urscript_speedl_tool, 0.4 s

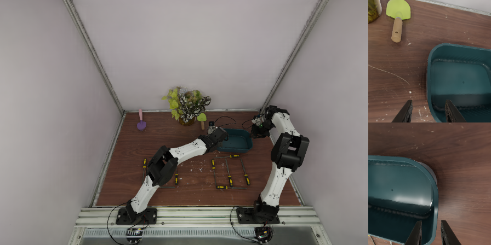R 431 801 554, -23 97 11, 97 24 -6, 25. L 175 783 528, 24 70 67, 97 -24 -10, 40. Camera 897, -1 76 65, 100 2 0

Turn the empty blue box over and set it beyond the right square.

speedl(in_tool([0.000, 0.001, 0.000, 0.00, 0.00, 0.01]), a=5) # right
rq_move(186) # right
speedl(in_tool([0.000, 0.000, 0.000, 0.01, -0.01, 0.00]), a=5) # left
rq_move(146) # left
